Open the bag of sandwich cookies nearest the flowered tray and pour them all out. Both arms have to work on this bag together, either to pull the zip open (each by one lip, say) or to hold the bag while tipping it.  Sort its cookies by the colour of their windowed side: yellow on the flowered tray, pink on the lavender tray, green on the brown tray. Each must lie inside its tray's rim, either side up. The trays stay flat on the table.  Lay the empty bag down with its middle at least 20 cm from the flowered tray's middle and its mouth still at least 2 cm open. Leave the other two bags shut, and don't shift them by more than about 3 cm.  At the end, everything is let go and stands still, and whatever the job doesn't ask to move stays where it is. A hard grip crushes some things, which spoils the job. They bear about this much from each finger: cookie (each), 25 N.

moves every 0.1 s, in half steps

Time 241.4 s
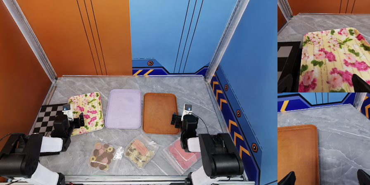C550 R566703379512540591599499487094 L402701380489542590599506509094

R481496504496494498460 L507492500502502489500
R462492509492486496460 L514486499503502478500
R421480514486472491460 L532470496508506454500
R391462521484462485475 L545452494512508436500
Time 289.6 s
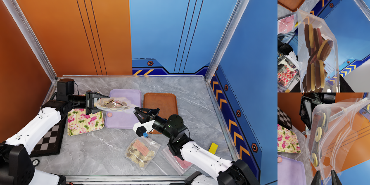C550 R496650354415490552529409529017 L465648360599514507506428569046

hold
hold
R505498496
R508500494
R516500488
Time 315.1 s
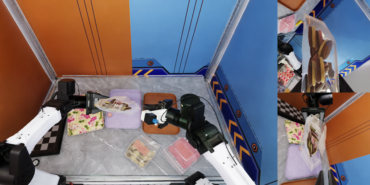C550 R506629344418524552515421560007 L465649360599515506506429570046

R488548481482486493500 L498504501
R490544483484488495500
R488544484484488495500
R490540487485490496500
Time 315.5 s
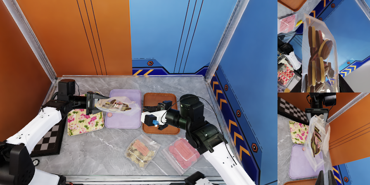C550 R505632343417527549512423563007 L465649360599515506506429570046

R493532490488494497500
R495518494493496498500
R498506497
hold
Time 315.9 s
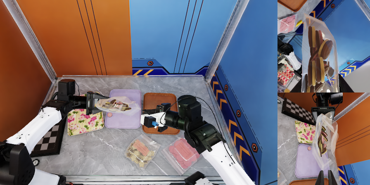C550 R505635342416530546510426566007 L465649360599515506506429570046

hold
hold
L492502503504492502490
L485508506510482503490
L468518514520462507490
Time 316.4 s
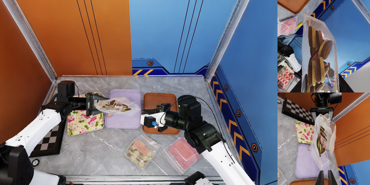C550 R505635342416530546509426567007 L464651359598517511505428569046

L453520525530446510490
L440520540538432511490
L434516552546424511490
L430514557547420510490
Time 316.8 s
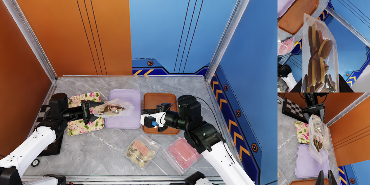C550 R505635342416530546509426566007 L456659359589520541492419558046

L425510560550418510490
L423502560551416512490
L420496560554414512490
L410496557552414516490
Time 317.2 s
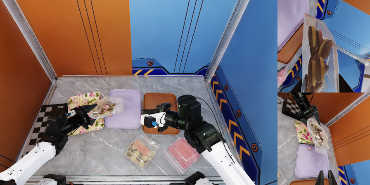C550 R505635342416530546509426567007 L447667364566517573482409538046

L398496554549414523490
L378498553543414531490
L365498550537414537490
L363504544531416539490
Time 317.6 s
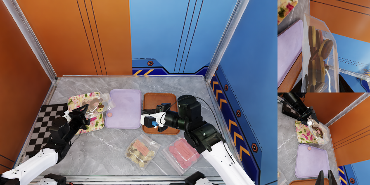C550 R505635342416530546509426566007 L432673370532514594487403519046

L364514539527418540490
L359520535524418542490
L355514533524416542490
L364504529524420542490
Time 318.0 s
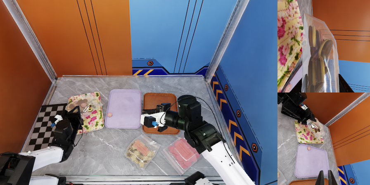C550 R505635342416530546510426566007 L414684375494516599504401516046

L376496525523424541490
L412486523513440535490
L444480522504452529490
L473474527495462524490
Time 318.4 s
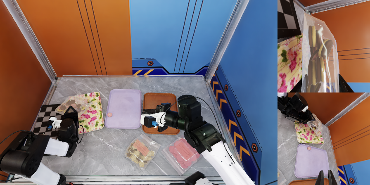C550 R505635342416530546510426566007 L403687378467512593517403519046

L490492527483468520490
L499524523467472519490
L499544518458472521490
L496548511460476520490
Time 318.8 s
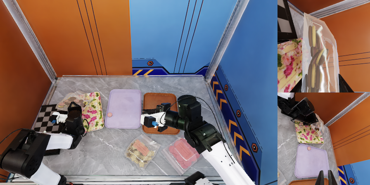C550 R505635342416530546510426566007 L405686383457518588522407530046

L493544508465478516490
L489534498477484512490
L489520498486486508490
L490514497494490505490
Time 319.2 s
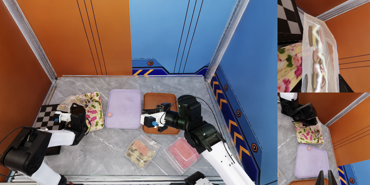C550 R505635342416530546510426566007 L404690383452525584525412541046

L493508500495492504490
L494506502500492503490
L494506502500492503490
L495504504498494501490
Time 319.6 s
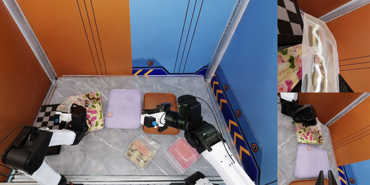C550 R505635342416530546510426566007 L404691383449526582525413543046

hold
hold
hold
L499504498
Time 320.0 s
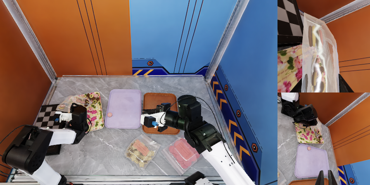C550 R505635342416530546510426566007 L404691384448525582524413543046

L500504497
L500504497
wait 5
L502500493
L505498486496500501490
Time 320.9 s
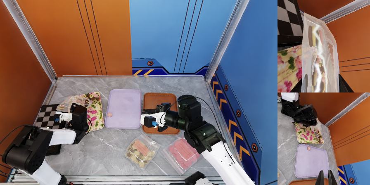C550 R505635342416530546510426566007 L404691383448526582525413543046

L509494468493498500490
L511488454490498500490
L510484443489496498490
L508488437484494499490
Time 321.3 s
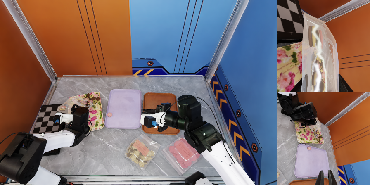C550 R505635342416530546510426566007 L407688378450529581524414545046

L505496436477494502490
L506500438470494503490
L507494445462494506490
L510484453458494507490
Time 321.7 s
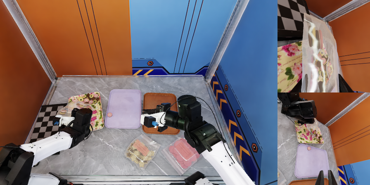C550 R505635342416530546510426566007 L411685371450539577524420556046

L508480457453496507490
L502486456450496510490
L498488464448498511490
L498490474446500511490
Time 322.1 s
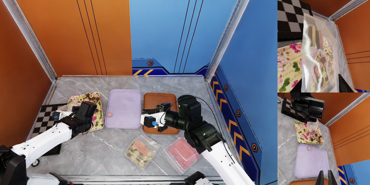C550 R505635342416530546510426566007 L413678369448550569525432569046

L499494486446502511490
L500498490446504511490
L498504487454504509490
L494506485462502506490
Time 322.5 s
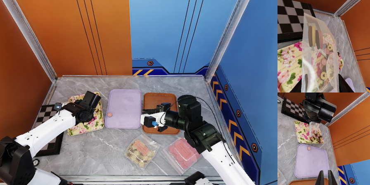C550 R505635342416530546510426566007 L416675371447561559528447580046

L488510481472502506490
L488510484478500504490
L489510486485500504490
L493506490488500504490
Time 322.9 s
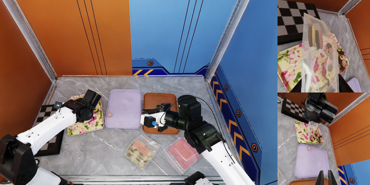C550 R505635342416530546510426566007 L415675370446564555529453583046

L492504493491500502490
L494504495491500502490
L494504495493500500490
L498502497
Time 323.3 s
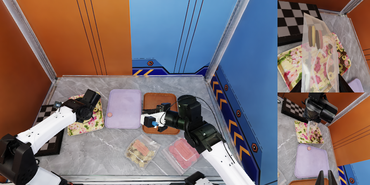C550 R505635342416530546510426566007 L415676369446565553529455585046

hold
hold
hold
hold
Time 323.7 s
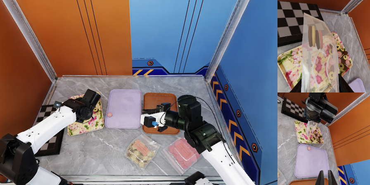C550 R505635342416530546510426566007 L415676369446566552529456585046

hold
hold
L500502500503504500509
L499504498504506502500
L500512493508512504500
